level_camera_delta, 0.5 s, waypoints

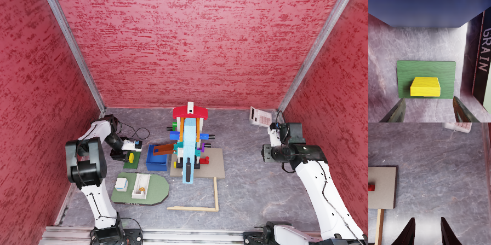R 351 673 404, 1 85 52, 100 0 -2, 33. L -284 835 486, 26 97 -2, -1 -2 -100, 62. Camera 898, 0 76 65, 100 -1 0

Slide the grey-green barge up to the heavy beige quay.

R500500500500500500499 L498459461505452497499
